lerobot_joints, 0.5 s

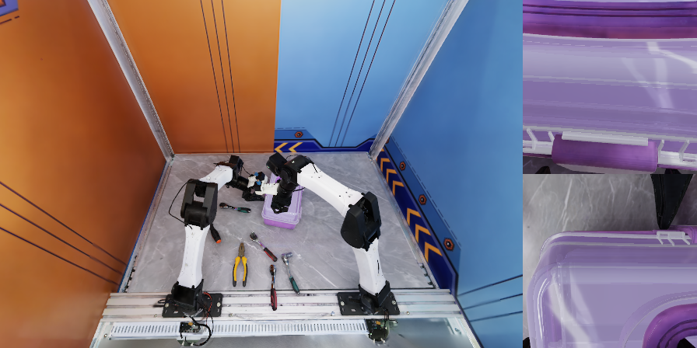R joints 39 122 116 -74 -6 -37, 338 -6 134, 7 18 -98, 97 -23 3, 80. L joints -14 136 106 -49 59 80, 436 54 65, -10 -85 -52, -99 14 -3, 66. Camera -142 63 873, 65 0 -76, -1 -100 -1
{"right_j1.pos": 39.3, "right_j2.pos": 122.1, "right_j3.pos": 115.6, "right_j4.pos": -74.0, "right_j5.pos": -6.0, "right_j6.pos": -37.4, "right_grip.pos": 85, "left_j1.pos": -13.6, "left_j2.pos": 136.2, "left_j3.pos": 106.1, "left_j4.pos": -49.4, "left_j5.pos": 58.9, "left_j6.pos": 80.1, "left_grip.pos": 70}

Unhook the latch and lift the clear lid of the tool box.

{"right_j1.pos": 39.9, "right_j2.pos": 123.2, "right_j3.pos": 114.1, "right_j4.pos": -75.1, "right_j5.pos": -7.0, "right_j6.pos": -37.2, "right_grip.pos": 81, "left_j1.pos": -13.8, "left_j2.pos": 138.4, "left_j3.pos": 105.7, "left_j4.pos": -47.3, "left_j5.pos": 61.3, "left_j6.pos": 79.3, "left_grip.pos": 70}
